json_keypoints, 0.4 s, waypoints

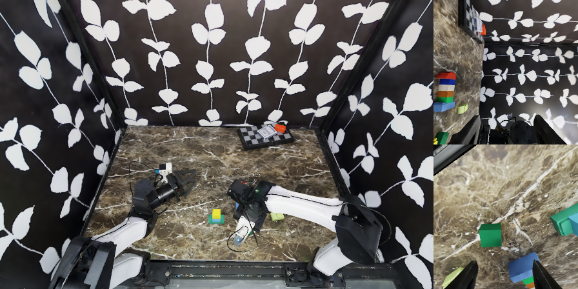R 166 -72 81, 3 6 -100, 50 86 7, 60. L 280 132 215, 58 -82 -2, 2 0 100, 60. Camera -125 52 898, 64 -1 -77, 0 -100 1
{"right": {"points": [162.2, -78.9, 200.4, 145.8, -106.6, 78.0, 186.1, -37.3, 83.3]}, "left": {"points": [210.7, 229.6, 217.2, 281.1, 131.6, 255.1, 279.2, 131.9, 175.3]}}

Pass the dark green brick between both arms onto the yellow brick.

{"right": {"points": [160.5, -83.7, 190.8, 140.8, -120.4, 71.1, 179.4, -48.7, 70.5]}, "left": {"points": [210.7, 229.6, 217.2, 281.1, 131.6, 255.1, 279.3, 131.9, 175.3]}}
